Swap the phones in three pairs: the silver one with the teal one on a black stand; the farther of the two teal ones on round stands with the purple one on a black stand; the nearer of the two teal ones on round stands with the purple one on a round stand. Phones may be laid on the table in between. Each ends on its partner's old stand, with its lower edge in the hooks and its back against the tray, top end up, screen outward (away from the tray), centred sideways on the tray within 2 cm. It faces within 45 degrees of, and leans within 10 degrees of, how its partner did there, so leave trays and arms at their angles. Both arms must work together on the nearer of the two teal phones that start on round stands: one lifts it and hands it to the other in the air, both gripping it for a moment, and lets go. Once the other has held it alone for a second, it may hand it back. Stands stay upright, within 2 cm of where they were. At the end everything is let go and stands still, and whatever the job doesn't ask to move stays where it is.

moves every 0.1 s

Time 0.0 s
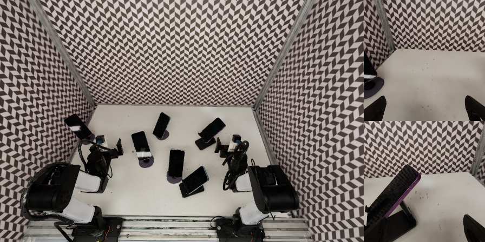C551 R562687370500514599600508499098 L407687368488517598599501512098

R494494498 L495499502499497499500
R489488495499499500500 L489498504498495499500
R480478491498498500500 L482495507496491498500
R474471488498498500500 L475488511496488497500
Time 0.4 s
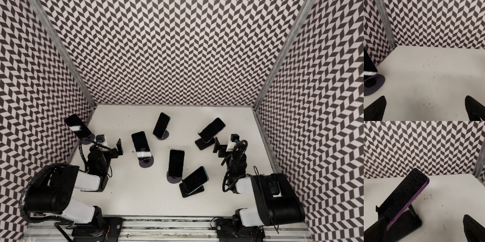C551 R557682368497513599600507503098 L406688369486521597599501515098

R475476489496499500500 L472487511497486496500
R475482490494500499500 L470492509495485496500
R475486490492501499500 L470498508492484495500
R473485488493501499500 L467497508492483495500
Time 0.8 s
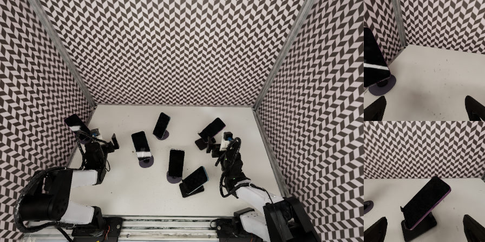C551 R548675364492515599599507508098 L399685373476525594597499525098

R484488492495502500500 L474495506495487496500
R484488491495503500500 L474495504495487496500
R479488489495503500500 L473495504494486496500
R469481486497502500500 L468490508494484496500
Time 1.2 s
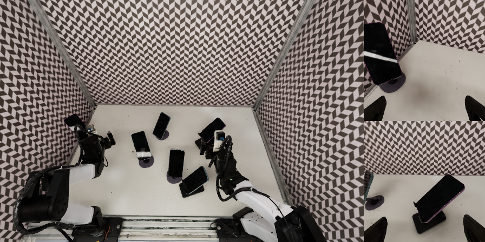C551 R537671359488520597599506511098 L392684376465533587592497538098

R480481491499503501500 L475489506496487497500
R483484491499505501500 L474493504495486497500
R481486489499505501500 L473498503493486496500
R469482486499503501500 L468495506493483496500
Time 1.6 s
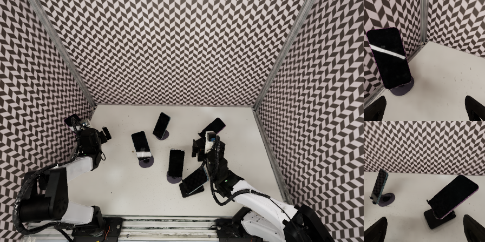C551 R529668356487522597599505512098 L386681378457537582588497547098

R479483491500504502500 L474497504495487497500
R481488492500505502500 L475500503494486497500
R478493490500505501500 L473502502492486496500
R468492486500504501500 L468497506492483496500
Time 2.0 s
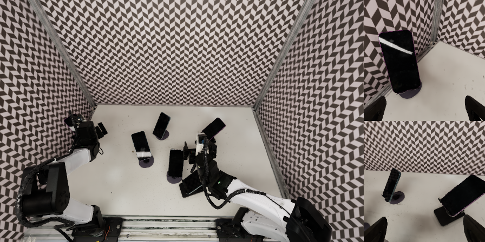C551 R517666351485524596599504515098 L379679381448543574581497559098

R477489491500504502500 L474495503494486497500
R479489492501506503500 L476498501494487497500
R477492490501506503500 L476502499493487497500
R467496486501504502500 L472500502492485497500
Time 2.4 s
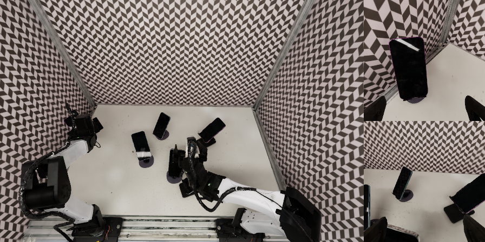C551 R506666347484524596599504515098 L372678384442548566574497567098

R477495490501504502500 L477499501494488498500
R479495491502505503500 L482499499495490499500
R476496490502505503500 L485501496495491499500
R466499487502504503500 L484500498496491499500
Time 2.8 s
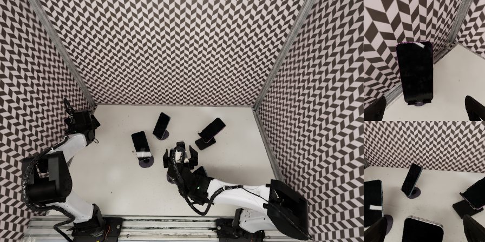C551 R496667342484524596599503516098 L369677385439552559569499572098

R475497490501504503500 L486498499497492499500
R477498492502504503500 L489498497498493500500
R475500492502504503500 L492499497499495500500
R465505489502503502500 L492500497499496501500
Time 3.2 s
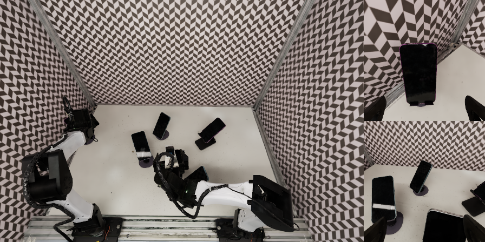C551 R486670339483524596599502517098 L367677385437554556567499575098

R473502491502502503500 L493499498499496501500
R475502493502502504500 L493499498499496501500
R474504494503501504500 L494498499500497501500
R464509493503500504500 L495498499
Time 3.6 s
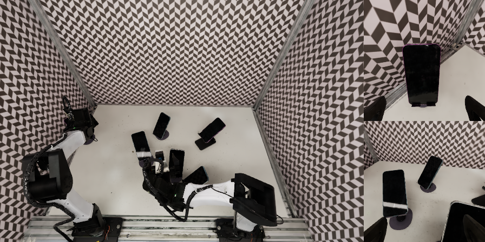C551 R477675336482525595598501519098 L366677385436554554565500576098

R472506494502500504500 L497498499
R475508497503499504500 L499499500
R474510500503497505500
R468518500503495505500
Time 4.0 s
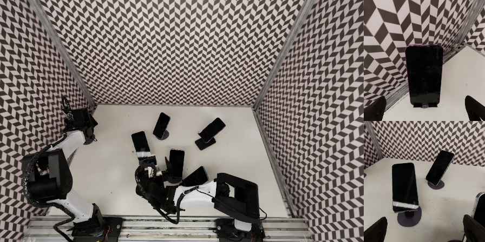C551 R470682335479524595598500522098 L365677384435554554564501577098

R473513499503495503500
R476511500503494504500
R478507502503493505500
R479510504503493504500
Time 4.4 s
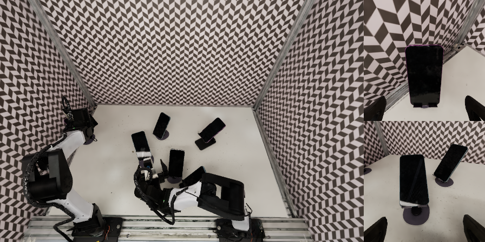C551 R464689335473523594596500527098 L365677384435554554564501577098

R482513504502493502500
R486510504502494502500
R490505504502496502500
R493505504502497502500
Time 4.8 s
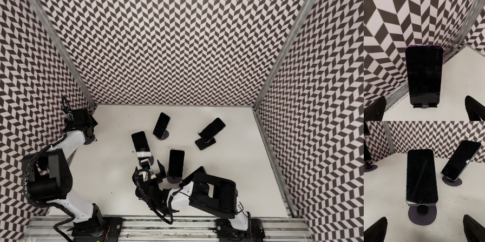C551 R461692336468522592595501532098 L365677384435554554564500577098

R494506504502497501500
R495508504501497501500
R496510504501497500500
R497510504501497500500
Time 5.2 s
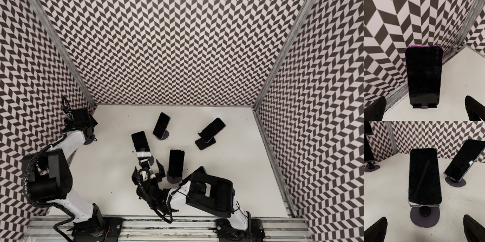C551 R459694337466521592594501535098 L365677385435553554564500577098

R498511503
R499508502
R499505502
R500503501
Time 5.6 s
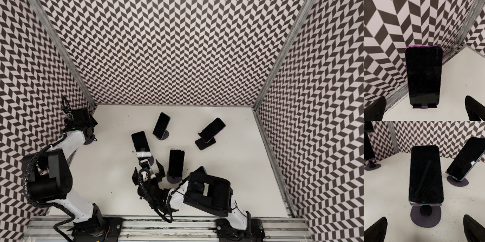C551 R459696337464521591593501536098 L365677385435553554564500577098

R500503501
R501504501
R501504501
R501504501
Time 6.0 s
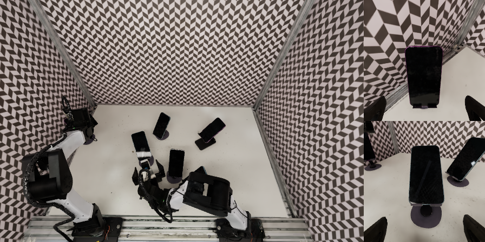C551 R459696338464520591593501537098 L365677385435553554564500577098

R501503501
hold
hold
hold
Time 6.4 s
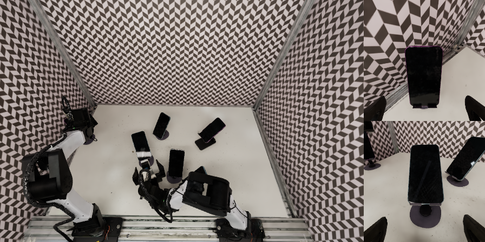C551 R459696338464520591593501537098 L365677385435553554564500577098

hold
hold
R497501508 L495504504
R494502515499500499500 L490509508499500499500
R490503524 L482515515
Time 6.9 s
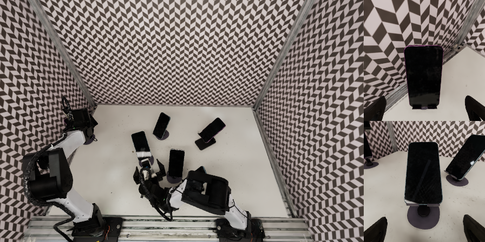C551 R459698340465521591593500536098 L364679385435554553564500577098

R486499526499500500500 L477517518499500498500
R485498523 L477511520
R486499519499498499500 L481504519
R487501515499498498500 L485499518
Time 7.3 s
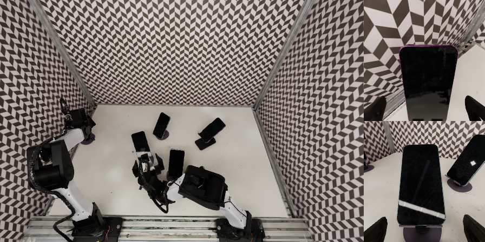C551 R457699348465521591594501535098 L358685389436557551563501578098

R488501513499498498500 L488499516
R489500511 L489499513
R491500509 L490499511
R492499509 L491499510
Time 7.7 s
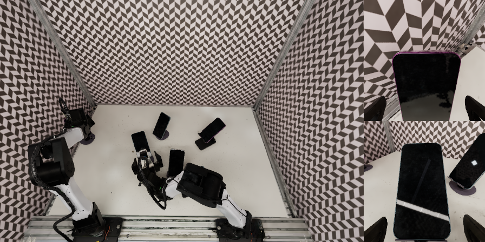C551 R455700352465522591593500536098 L356686392436557552563500577098

R492499509 L491499510
R491499509 L490499510
R492498508 L491499510
R493498505 L492498508
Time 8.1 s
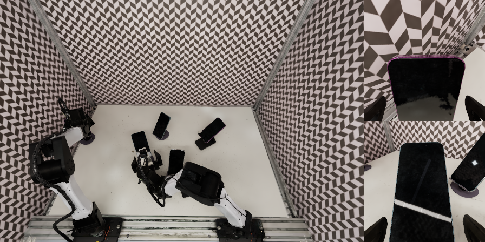C551 R454700354465522591593500536098 L354688393436556552563500577098

R494497503 L494496507
R495497502 L495496506
R495496502 L495495505
R495496502 L495496505
R495497502 L495496505
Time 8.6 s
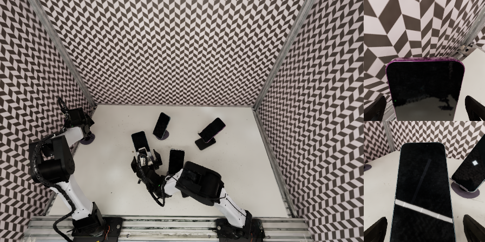C551 R453700355464522591593500537098 L354687394436556553564500577098

R496497502 L496497504
L498498503
hold
hold
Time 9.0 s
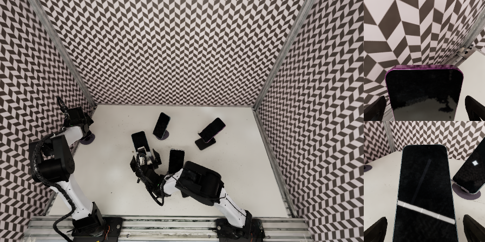C551 R453700355464523591593500537098 L353687395436555554564499577098

hold
hold
hold
R500499500500500500462 L500500499500499500462
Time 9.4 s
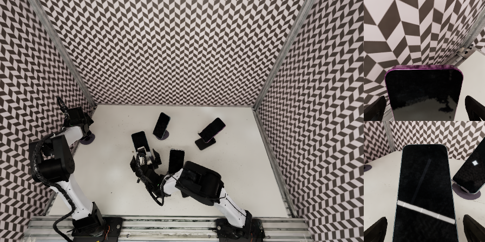C551 R453700355464523591593500537098 L353687395436555554564499577098

R500500500499500500462 L500500499500499500462
R500500500500500500479 L500500499500499500480
R500499500500500500490 L500501500500499499490
R500499500500500500490 L500501499500499499490
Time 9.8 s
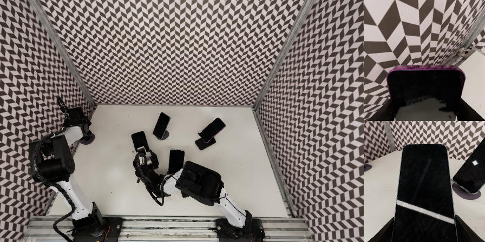C551 R453700355464523591593500537071 L353687395436555554564499577071

R500499499500500500490 L500500499499500500490
R498486503501501503490 L499487502502499501490
R495474506502501506490 L497474504504499502490
R495465506502501506490 L499465502504499502490
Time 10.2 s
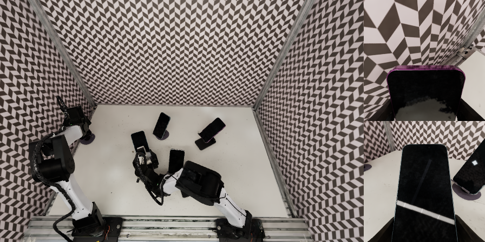C551 R452699355465524591593499537071 L353685395436556553564500577071

R496456506502501506490 L502457500505499502490
R501444502502501506490 L511456494504501501490
R506431499503501507490 L519454490503502501490
R505436499504501509490 L515458492504501501490
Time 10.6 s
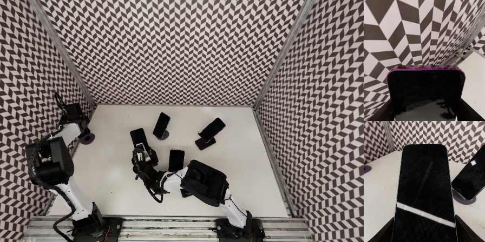C551 R453692356465525590593498536071 L354680394437557553564501576071

R510438496504501509490 L526464492503504500490
R517445492502501506490 L534471490502506499490
R522448490502501504490 L540475487500507498490
R527447489502501505490 L546478485500508498490
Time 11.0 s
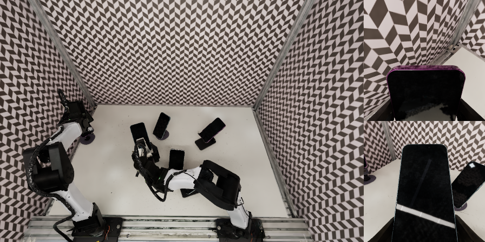C551 R456679354465524591593499536071 L364674392441558556569501572071

R530449489502501506490 L547483484499509497490
R532453488501501505490 L548489483497509496490
R524465491501501504490 L534491486498506497490
R527469494502501504490 L534491485498506496490
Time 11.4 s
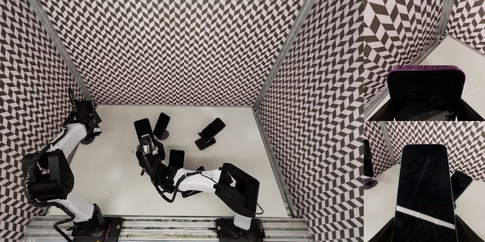C551 R463668351465523591593500536071 L377672389448562558575502566071

R532473495502501504490 L536492484498507496490
R540473494501501504490 L544492481497509495490
R530471495502501505490 L535491485499507496490
R530470496503500507490 L535491485499507496490
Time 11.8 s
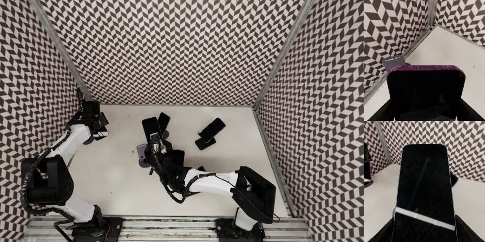C551 R473665350466524591594500535071 L388672387455567560581501559071

R533476497503499506490 L537492484498507496490
R542482497502499505490 L543493481497508495490
R532481498503500505490 L535492484498507496490
R527480498503499506490 L534491483498507495490
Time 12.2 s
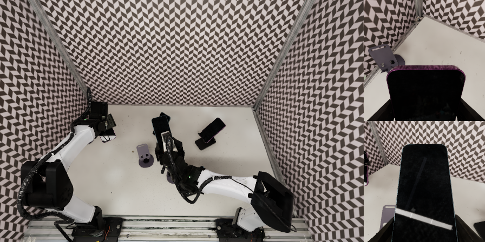C551 R484663351467524591594501534071 L399672384462570560585501553071

R526485498503499505490 L535491482497507495490
R533490498502498504490 L541489481497508494490
R526488498503499505490 L534487485499506495490
R519486498503499505490 L534485486500505495490
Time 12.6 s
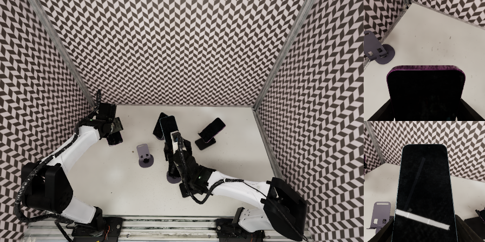C551 R493663351467525591594501534071 L410673380470576557589501545071

R512487497503498505490 L535484487501504495490
R514490497503498504490 L541485485501504495490
R512489497503499504490 L532485488502503495490
R508487497504499505490 L530487487502501496490
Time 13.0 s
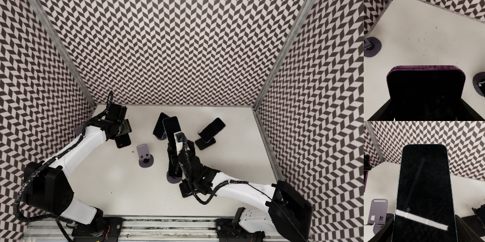C551 R496665351466526590594501535071 L422673377477579557592499539071

R503485497504499505490 L531489487502500497490
R503486497504499505490 L537490487502500498490
R503484498504500506490 L529490490503500499490
R503484498504500506490 L522494492502498500490
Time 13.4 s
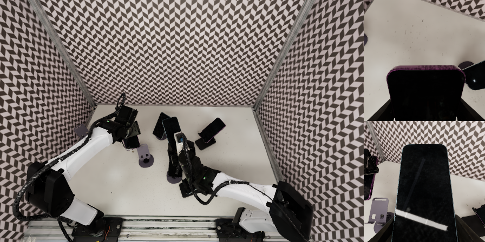C551 R497664350465526590593501536071 L434672373482580558593495535071

R503484499504500505490 L516499493501497501490
R501488500504500505490 L516501493501497502490
R500492500503500503490 L518500493
R499497500 L514498494501498502490
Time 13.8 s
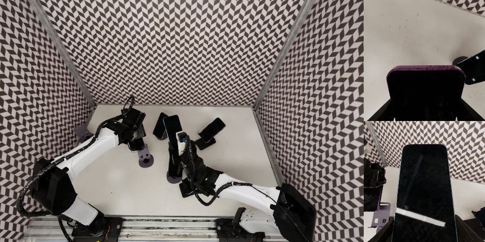C551 R497661350464522591593504536071 L441674371482580557593496535071

L506496496502497502490
L503495497502497502490
L502496496502497503490
L504497496501498503490
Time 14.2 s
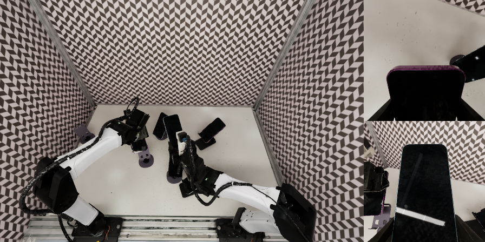C551 R497661350464521591593504536071 L444675371482580557593496536071

L505498496501498503490
L504497497501498502490
L503496497502498503490
L501495497502498503490
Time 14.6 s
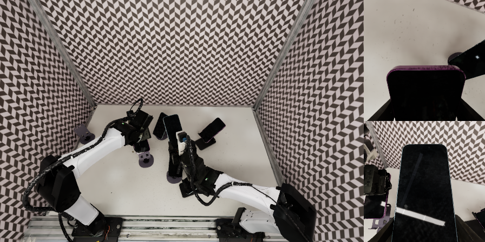C551 R497661350464521591593504536071 L446676370482581556593496536071

L499494497502498503490
L497494498502498502490
L496494499502498502490
L496494499502498503490
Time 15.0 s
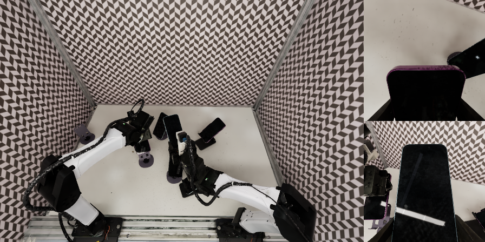C551 R497661350464521591593504536071 L447676370481581556593496537071

L496494499502499503490
L496494499
L497495499
L498496499
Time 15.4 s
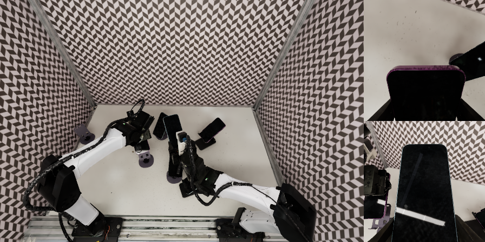C551 R497661350464521591593504536071 L446676370479580557593498537071

L499496499
L500497499
L500497499
L500497499
L500497499
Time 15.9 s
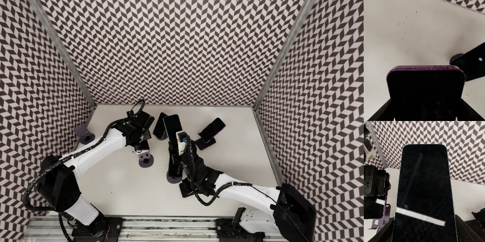C551 R497661350464521591593504536071 L446675370478579557593498538071

L500497499
L500498500
hold
hold
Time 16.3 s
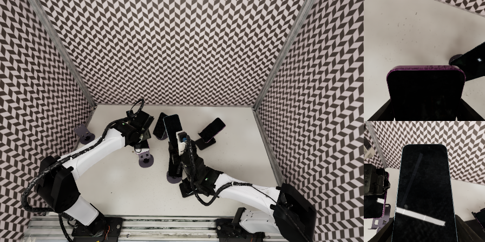C551 R497661350464521591593504536071 L446675370479579558593498538071

hold
L500507500
L500513501
L500521500499500500490
L500527500
L501527501
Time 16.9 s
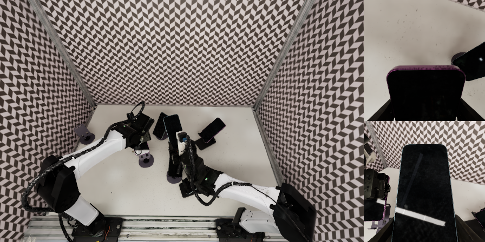C551 R497661350464521591593504536071 L445679369478579557593499538071

L501520503
L502518503
L502518503
L502521501
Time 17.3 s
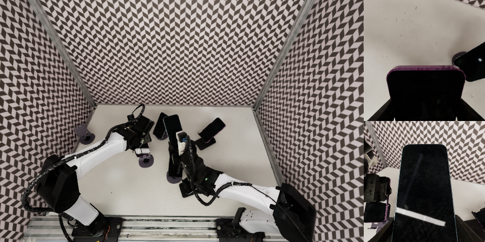C551 R497661350464521591593503536071 L445681369479579558593497538071

L502521501
L502518501
L502518500
L502520499
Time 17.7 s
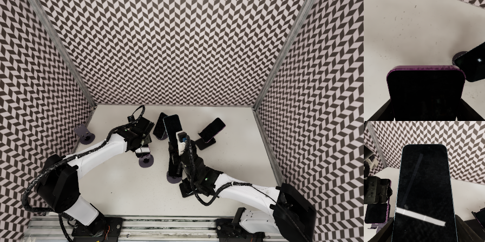C551 R497661350464521591593503536071 L445683369479579558593497537071

L502521498498500502490
L502519499
L502516500
L500515500
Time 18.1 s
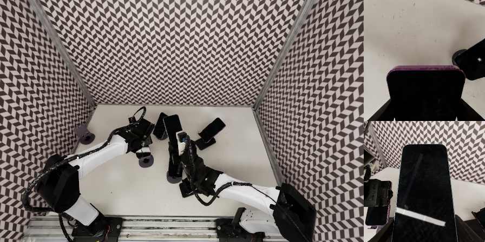C551 R497661350464521591593503536071 L446684369480579558593497537071

L499515500
L499516500
L499516500
L499514499
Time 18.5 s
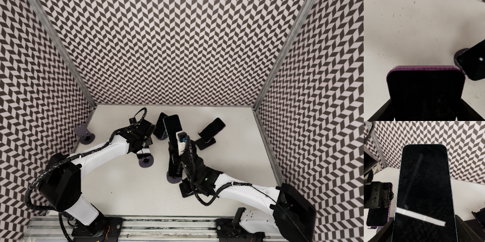C551 R497661350464521591593503536071 L446687369478579557593499537071

L500508499
L500501501
hold
hold
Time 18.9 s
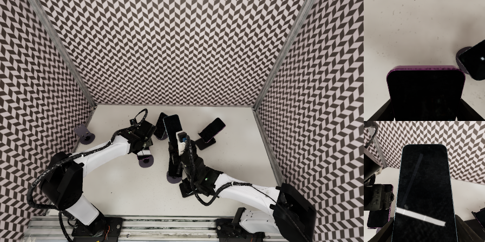C551 R497661350464521591593503536071 L446688369478579557593499537071

hold
hold
L500500500500500500528
L500499500500500500528
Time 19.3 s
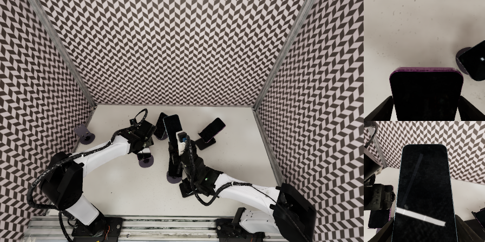C551 R497661350464521591593503536071 L446688369478579557593499537088

L500500500500500500519
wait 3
L501497496
L502493493
L504486487
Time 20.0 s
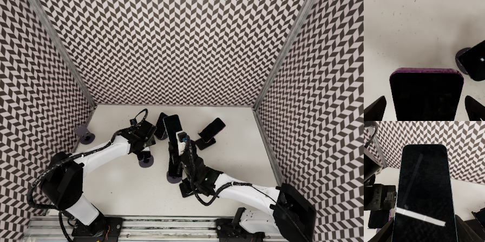C551 R497661350464521591593503536071 L446688369478579557593499538098

L506478483
L507466477
L507458473500500499500
L503463475
